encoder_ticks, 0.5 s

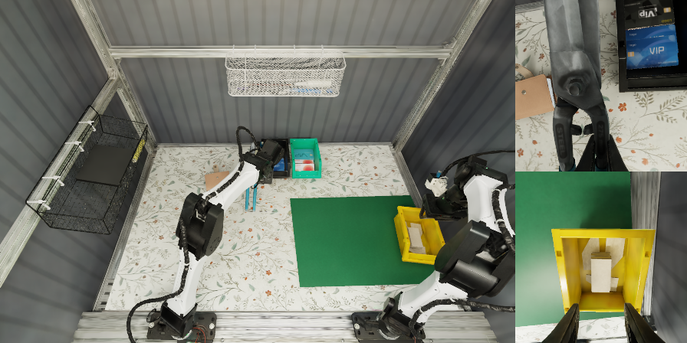R joints -33 99 87 -73 -2 -25, 288 -478 144, 10 -1 -99, -13 -99 0, 41. L joints -31 126 111 -49 -21 -22, 483 83 115, 53 11 -84, -3 -99 -15, 13. Camera -108 61 900, 61 2 -79, 0 -100 -2
1675,3169,3039,1223,2023,1766,41,1697,3486,3314,1487,1808,1794,13

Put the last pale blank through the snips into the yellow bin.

1675,3169,3039,1223,2023,1766,39,1820,3654,3549,1275,1986,1868,0
